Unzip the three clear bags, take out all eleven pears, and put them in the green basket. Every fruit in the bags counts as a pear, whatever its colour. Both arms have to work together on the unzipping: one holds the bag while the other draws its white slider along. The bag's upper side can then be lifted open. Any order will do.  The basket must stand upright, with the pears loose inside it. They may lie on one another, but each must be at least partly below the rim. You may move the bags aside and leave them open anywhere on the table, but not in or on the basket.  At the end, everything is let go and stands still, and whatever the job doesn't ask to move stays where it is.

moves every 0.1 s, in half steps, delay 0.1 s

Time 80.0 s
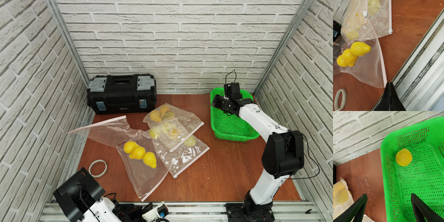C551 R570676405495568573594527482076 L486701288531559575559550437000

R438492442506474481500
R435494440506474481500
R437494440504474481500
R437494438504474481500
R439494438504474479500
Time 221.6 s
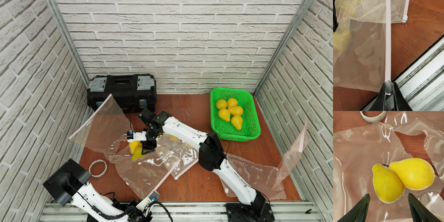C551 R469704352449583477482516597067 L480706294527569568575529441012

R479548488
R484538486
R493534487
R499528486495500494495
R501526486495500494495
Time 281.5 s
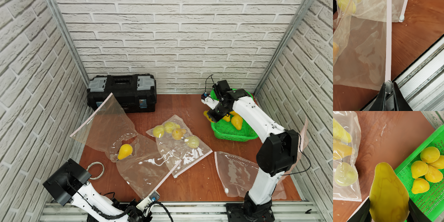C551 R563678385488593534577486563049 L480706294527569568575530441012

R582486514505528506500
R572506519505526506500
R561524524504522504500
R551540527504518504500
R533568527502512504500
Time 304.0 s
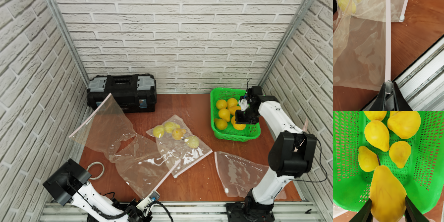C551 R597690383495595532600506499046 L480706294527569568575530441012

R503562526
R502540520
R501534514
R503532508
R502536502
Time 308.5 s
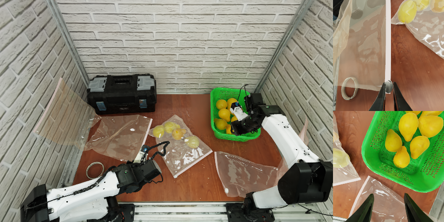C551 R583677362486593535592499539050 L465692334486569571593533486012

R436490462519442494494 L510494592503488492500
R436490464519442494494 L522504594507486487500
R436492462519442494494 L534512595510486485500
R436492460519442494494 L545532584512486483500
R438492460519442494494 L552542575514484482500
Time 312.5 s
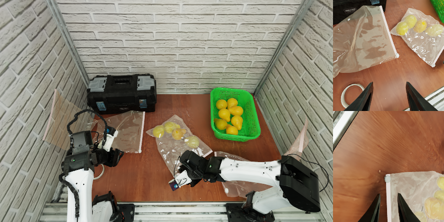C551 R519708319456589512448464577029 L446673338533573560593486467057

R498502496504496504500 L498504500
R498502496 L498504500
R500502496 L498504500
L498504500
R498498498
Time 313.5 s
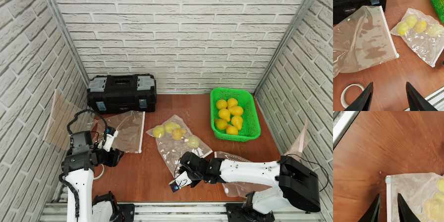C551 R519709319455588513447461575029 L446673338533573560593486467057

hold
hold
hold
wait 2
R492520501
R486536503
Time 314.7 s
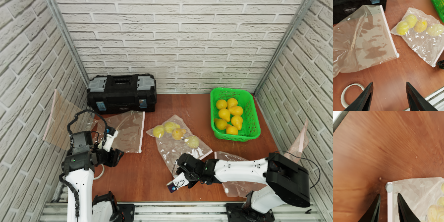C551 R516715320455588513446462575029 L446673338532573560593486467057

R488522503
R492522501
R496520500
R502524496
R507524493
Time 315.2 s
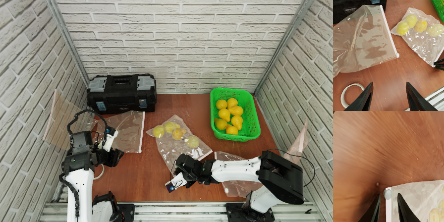C551 R515717321454588513447461575029 L446673338532573560593486467057

R507524491
R507522493
R509522491
R511522493495500494495
R511522491495500494495
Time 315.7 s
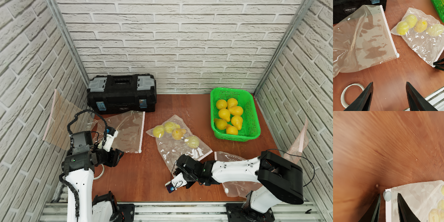C551 R514717320452587514447459574027 L446673338532573560593486467057

R511520493495500494495
R509520493495500494495
R511518493495500494495
R511518493495500494495
R513516493495500492495
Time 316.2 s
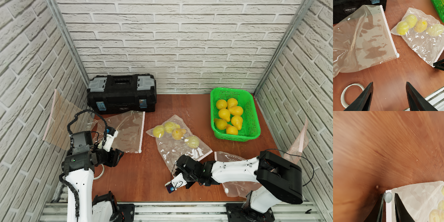C551 R514718320452586514448458574019 L446673338532573560593486467057

R513516493495500492495
R513514493497500492495
R512514495497500492495
R512512495497500494495
R512512495497500494495
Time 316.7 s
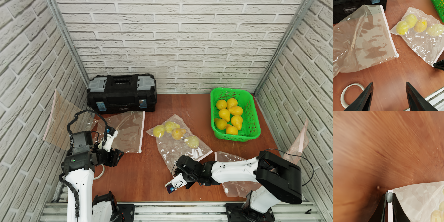C551 R514718320452586514447459574012 L446673338532573560593486467057

R512512495497500494495
R512512495497500494508
R512512495497500494500
R512512495497500494500
R512512495497500494500
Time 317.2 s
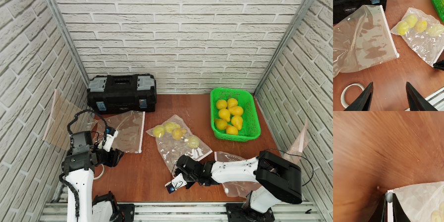C551 R514718320452586514447459574012 L446673338532573560593486467057

R512512495497500494500
R512512495497500494500
R512512495497500494500
R512512495497500494500
R512512495497500494500
R512512495497500494500
R512512495497500494500
R512512495497500494500
R512512495497500494500
R512512495497500494500
R506496497497500494490 L520494502494498484500
R500482500497500494490 L543488504491496471500
R500452500 L559480504488494459500
R500422502498502498490 L565474505487494453500
R496418502 L549472507492492461500
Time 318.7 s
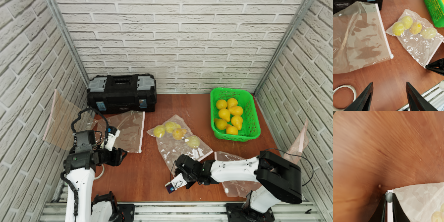C551 R516717319457590511445464575011 L452673338541572556591471470057

R487394509501504512490 L547468509494492460500
R474376519504506520490 L549466509494492460500
R466368524507506525490 L551468509494494462500
R458358537507510533490 L555468508494494458500
R456358543506514536490 L555470508491494457500
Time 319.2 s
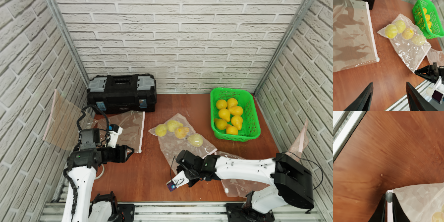C551 R517705318458590508446468578011 L459670339553565554584451477057

R460374542506514534490 L547478507492494461500
R459370547508514537490 L549478507490494459500
R457364547508514539490 L551476507491494457500
R459370547508512537490 L545476507494496462500
R453358551510512539490 L545474507494494460500
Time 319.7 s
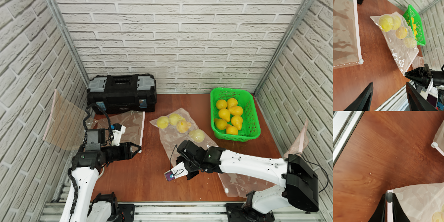C551 R514694323451587509456467584011 L467669339564556552571432485057

R455352551508512541490 L545472509494494458500
R459362547510512539490 L541474508494496462500
R468386536511508533490 L554474513494496460500
R474412523513504527490 L568472519494494458500
R480424518512502523490 L577476522493494456500
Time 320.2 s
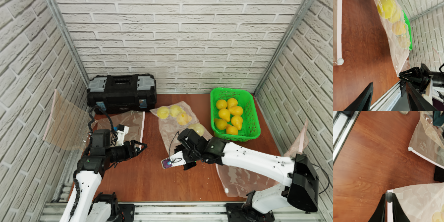C551 R510684327445583510464466587011 L476669340574545550555417493058

R478424520514502523490 L567474529496490458500
R476422523517502524490 L550472537498486462500
R474420523517502524490 L532470533503486474500
R476424523517502524490 L525472532504488477500
R480440520514502521490 L523474528506490479500
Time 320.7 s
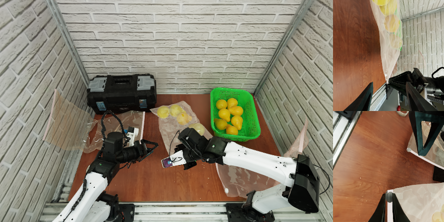C551 R509679328441580512466462586011 L486670342580534550539408501058

R487466513509502513490 L525480524504492481500
R495492507 L520484520504492483500
R498504504 L518480518504494483500
R500506502 L518480518507494485500
R502508502 L518484518505494485500
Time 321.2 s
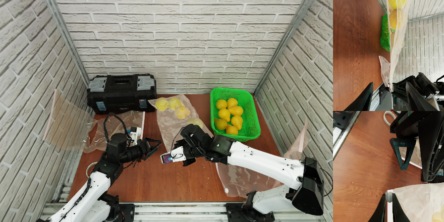C551 R507674330436575515469456584011 L490670344581528551530405504058

R502508500 L518484514505494487500
R502508500 L511484513507496489500
R502508500 L505482512507496493500
R502508500 L501484510508496495500
R502508498 L501486508506498497500
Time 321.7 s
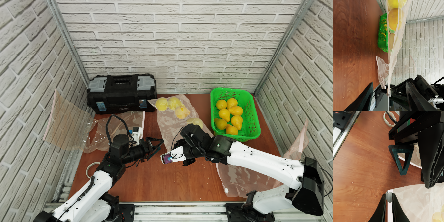C551 R507674330436575516469456584011 L492670345582524552525403505058

R502508498 L501488508506498497500
R502508498 L501488506506498499500
R502508498 L501490506
R502508500 L500492504
R502506498 L502492502
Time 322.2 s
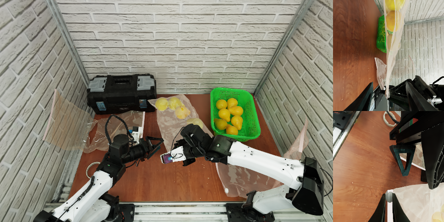C551 R507674330436575516469456584011 L492669345582523553525403504058

R502506498 L502494502
R502506500 L502494500
R500506500 L500496502
L500496502
L500496500
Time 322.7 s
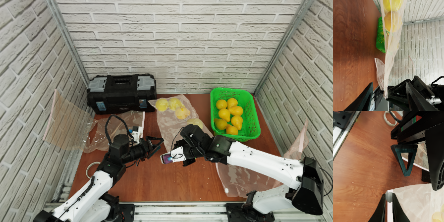C551 R507675330436576515469457585011 L493669345582523553525403503058

L500496500
L500496500
L500496500
L500496500
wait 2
L511506509
L522514516502502500500
L526520521
L520514518504500500500
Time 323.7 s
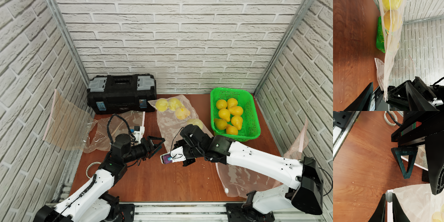C551 R507675330436576515469457585011 L495672347582524551526404504058

L518500516508498497500
L518496514508498497500
L518500514
L516502514
L516498514
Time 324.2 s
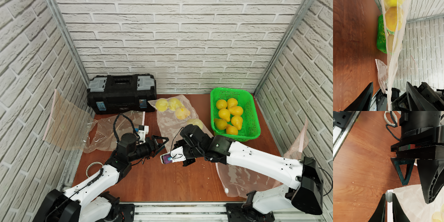C551 R507675330436576515469457585011 L499673349582523552526404502058

L515498512
L513500511
L507500507
L503498506
L500498504498498496495
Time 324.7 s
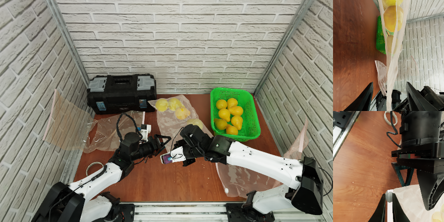C551 R507675330436576515469457585011 L501673350582523552526404500058

L500498504498500498495
L500500504498500498490
L500502502498500498490
L500504500498500498490
L500502500498500498490
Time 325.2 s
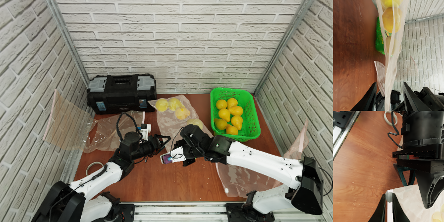C551 R507675330436576515469457585011 L501672351582522553525403500042

L500504500498500500490
L500504498498500500490
L500504498498500500490
L500504498498500500490
L500504498498500502490
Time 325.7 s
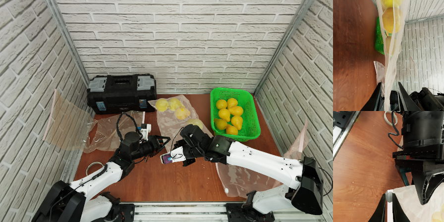C551 R507675330436576515469457585011 L501672351582522553525403501024

L500504498500500502490
L500502498500500500490
L500500498500500500492
L500500498500502500493
L500500498500502500493
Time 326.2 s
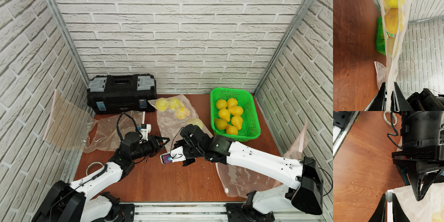C551 R507675330436575516469456584011 L501673351582522553525403502013

L500500498500502500495
L502500496500502500495
L502500496500502500505
hold
hold
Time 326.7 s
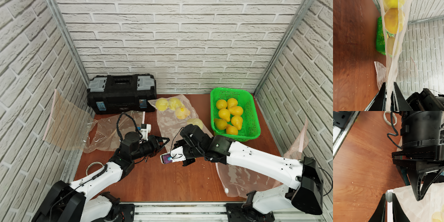C551 R507675330436575516469456584011 L501673351582522553525403502013

hold
R512502503
R523502508
R533504513
R544506514
R556510520
R567510525
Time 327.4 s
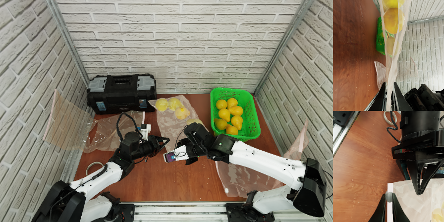C551 R512675332435575514469457585011 L501673351582522553525403502013

R575512528
R577512528
R577512528
R575510526
R575510526
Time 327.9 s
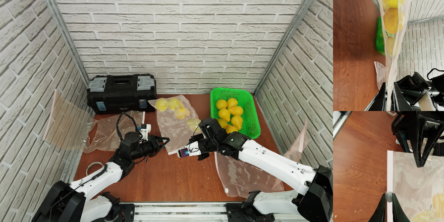C551 R525677338435575514469457585011 L501673351582522553525403502013

R575510526
R575512526
R573512527
R573510527
R573510525
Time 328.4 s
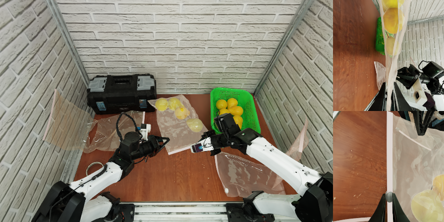C551 R540680344435575514469457585011 L501673351582522553525403501013

R573510525502498498490
R571510525 L500504500
R546508517 L500506500
R540508518 L498506500
R538506516 L498504502
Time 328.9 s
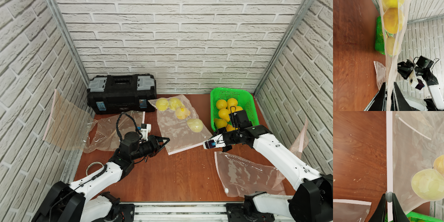C551 R552681348436575515470457585011 L501672351582522553525403501013

R542506518 L498504502
R530500513
R523498512
R521498510
R523498512
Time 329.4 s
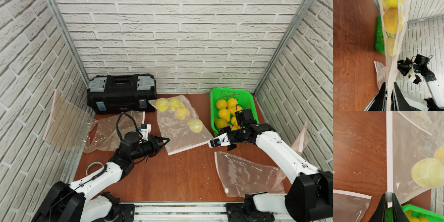C551 R558683351436575515470457585011 L501673351582522553525403501013

R517498508
R515498508
R515498507
R517498508
R521498510
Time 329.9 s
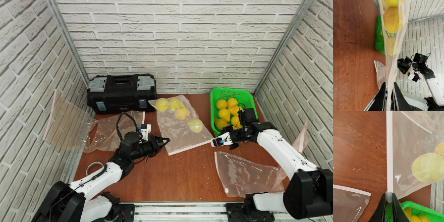C551 R560683352435575515469457585011 L501673351583522552525403501013

R519498508 L498502504
R517496508 L496502504
R517498506 L495502507
R515498507500504496490 L495502507
R515498507500504496490 L495502507
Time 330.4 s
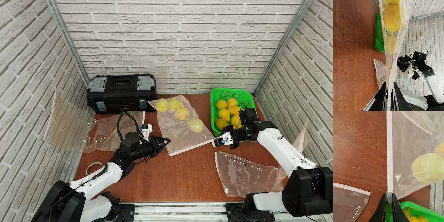C551 R560683352435574514468456584011 L502672350584522551525403500013

R515498507500504496490 L496502504
R515498505498504496490 L496502504
R513500505498504496490 L496504504
R512502503498506496490 L494504505
R510502503498504496490 L494504505
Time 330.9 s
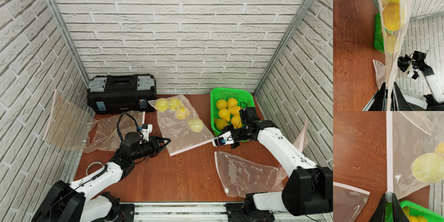C551 R561682352435574514467456583011 L502672350584521550524403500013

R510502503498506496490 L494506505
R510502503500506496490 L494506505
R510504503500506496490 L494506505
R510504503500506496490 L494506505
R510504503500504496490 L494506505
R510504503500504496490 L494506505
R510504503500504496490 L494506505
R510504503500506496490 L494506505
R506502501500504498490 L494506505500496502508
R502500498502500500490 L494506505
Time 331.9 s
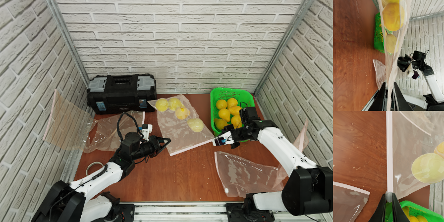C551 R561682352434574513467456583011 L502672350584521550524403500013

L494506505500496502540
L494506505500496502540
R491496495 L500500500500500502528
R474492487501492508490 L508494495502504500506
R470490487501490510490 L509492493502506498500
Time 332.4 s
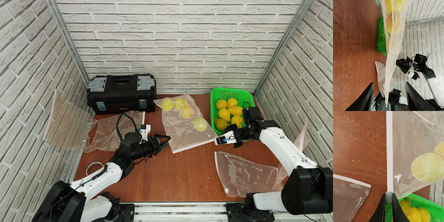C551 R565684354439577517469457585011 L500674351581524554526404503058

R475490489501492510490 L510488495504506498500
R483492492499496510490 L508490495
R487494493499498508490 L506490497
R493498493 L480484484
R495502494 L455478471
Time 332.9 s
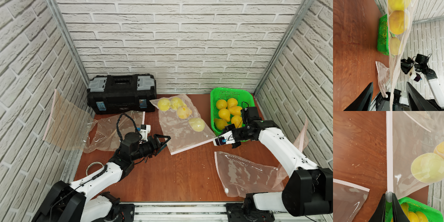C551 R562682353436575516468455583011 L500674351582523553526404502058

R498502496 L435474456
R500502500 L426486449
L444512447490504515500
L460532448481504530500
R483512490502498484490 L481542454478502542500
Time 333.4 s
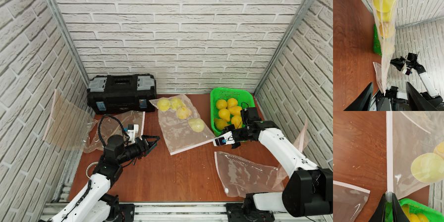C551 R562682352435574515469456584011 L487666344580521556528404497058

R466522479505496469490 L488532465481498550500
R469546475506498459490 L499536470484494556500
R493564487508504457490 L503548472486490560500
R525580505508510463490 L513566472486486558500
R540584516509512471490 L522576478490482555500
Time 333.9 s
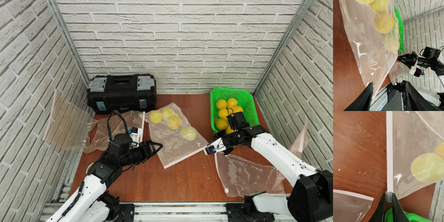C551 R554690345447584511456461581011 L492669336573546551553415500058

R545582524510510479490 L527578487491480547500
R543580526510506483490 L530568495496476541500
R539576528511504487490 L532554503499474532460
R537572528511502487490 L539542504505474526460
R527558527511500489490 L545534505506476521460
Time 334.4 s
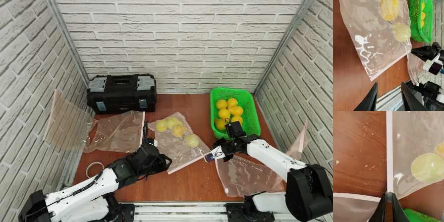C551 R560706345453587513456465583011 L502686329555569547577436505019

R519546526511500491490 L549532507506476519481
R514528523511500491490 L553530507506476519495
R514516521509500491490 L555532504506478519500
R514508519507500491490 L554534500506480519500
R516508514505500491490 L554538498504480520500
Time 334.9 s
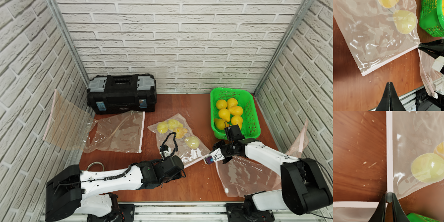C551 R561710346453587515456462581011 L514695326542577549586449507000

R515510510503502492490 L550544501504480522500
R515510510503502492490 L546550501505482526500
R513510509501502492490 L519536506504484522500
R511506505 L504538518504484518500
R506502503 L493538527503486514500
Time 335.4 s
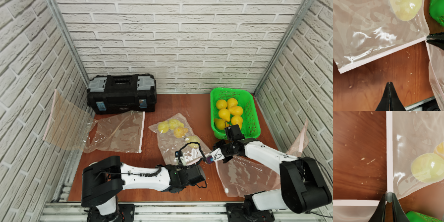C551 R562711348456588516454462581011 L526705323530581551591460510000

R504500502 L497544530503488514500
R504500502 L495534527503490512500
R504500502 L495522529505490508500
L497514530505492506500
L497516532507492505500
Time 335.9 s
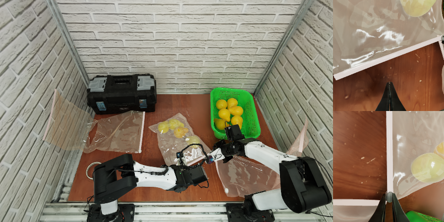C551 R562711348456588517455462581011 L527711326525583551593464513000

L493518529505494508500
L493518525505494508500
L493516525505496508500
L493516525505496506500
L493518525505496508500
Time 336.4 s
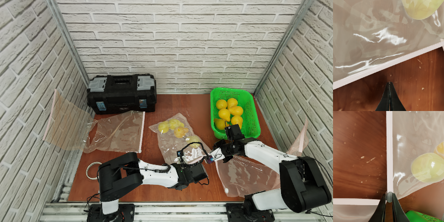C551 R562711348456588516454462581011 L527714329523582552593465513000

L492514519503496506500
L491512513503496508500
L491506511503496506500
L491504509503496506500
L491504509503496506500
L491506509503496506500
L489506509503496506500
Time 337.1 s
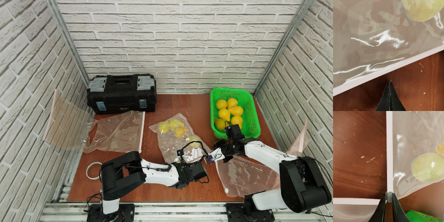C551 R562711348456588517454462581011 L528715331523582552593465513000

L489504507503496506500
L490502505502496504500
L494500501
L496502500
hold
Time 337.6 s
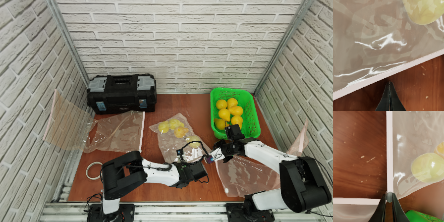C551 R562711348456588517454462581011 L527716332521582554593467514000

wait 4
L495500513498502500500
L491500529
L486500542
L488500543498508500500
L500500524498510498500
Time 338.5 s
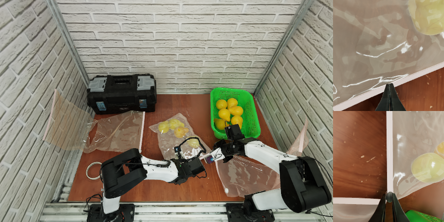C551 R563711348457589517455462581011 L523716338517582554593469517000

L507500509500510496500
R497502494 L507488505502508498500
R497502494 L507476505502506498500
R497502494 L505464506502506498500
R499502494 L505454508
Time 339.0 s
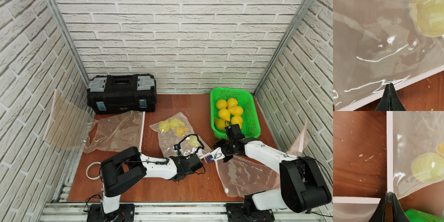C551 R563711349457589518455462581011 L524716339518583553594470515000

R499502494 L505440510502504496500
R500502496 L503426512501504494500
R497502494 L501418514501502494500
R497502494 L497416514
R498502496 L495438513
